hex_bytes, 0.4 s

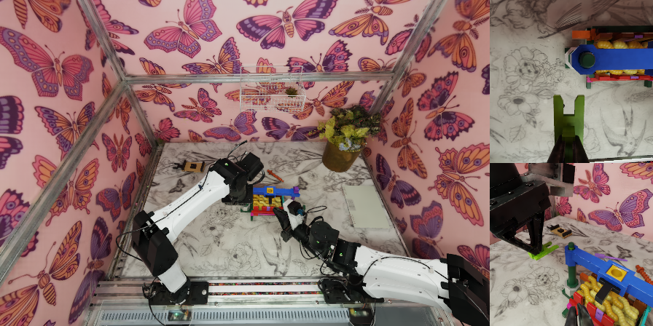R 99 675 333, -64 15 75, 76 1 65, 0. L -30 687 383, 4 97 24, 100 -2 -6, 9. Camera 885, -1 78 63, 100 2 0

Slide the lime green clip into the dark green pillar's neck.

800800800800800800FFF7CD8A98167F68057F4FFF
